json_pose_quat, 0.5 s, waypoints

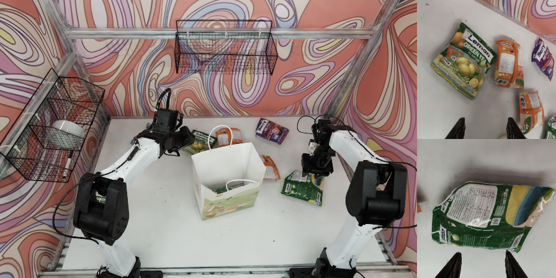R 340 -339 94, 0 0 -100, -21 -98 0, 40. L 453 129 181, 59 -38 -71, 8 -85 52, 39. Camera -124 60 880, 64 -1 -77, -2 -100 0
{"right": {"position": [0.340, -0.339, 0.094], "rotation": [0.001, 0.994, -0.107, -0.002], "gripper": 0.040}, "left": {"position": [0.453, 0.129, 0.181], "rotation": [0.248, 0.917, 0.123, 0.287], "gripper": 0.039}}

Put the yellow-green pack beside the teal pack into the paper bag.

{"right": {"gripper": 0.041}, "left": {"position": [0.463, 0.128, 0.088], "rotation": [0.408, 0.771, 0.407, 0.271], "gripper": 0.040}}
